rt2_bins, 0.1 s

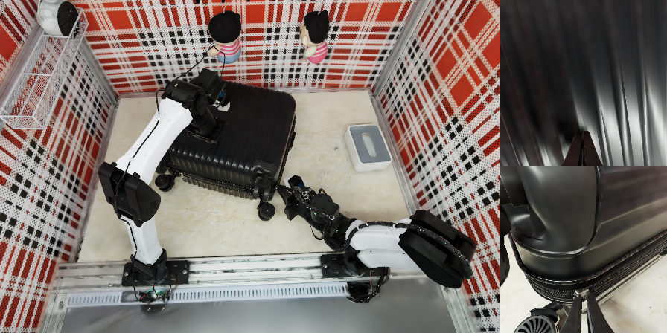R 224 -92 108, 75 60 -27, 62 -78 0, 8. L 345 110 232, 21 -15 -97, -49 -87 3, 0. Camera -166 17 930, 50 -1 -86, -4 -100 -1

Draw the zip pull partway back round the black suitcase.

0 129 125 130 129 127 132 255 128 128 128 128 128 128 255
